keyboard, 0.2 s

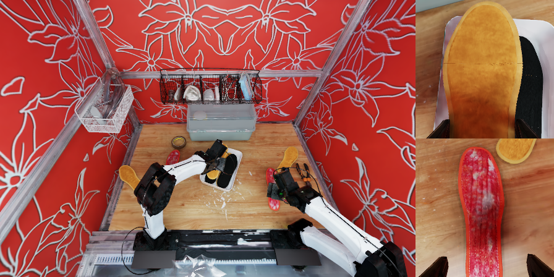R 349 811 338, 12 86 49, 98 -1 -21, 79. L 43 791 495, 20 83 53, 94 -2 -33, 62. Camera 886, 0 77 64, 100 0 0

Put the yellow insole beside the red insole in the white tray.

R> d4 f24 w8 j1 L> a2 f22 w1 x11
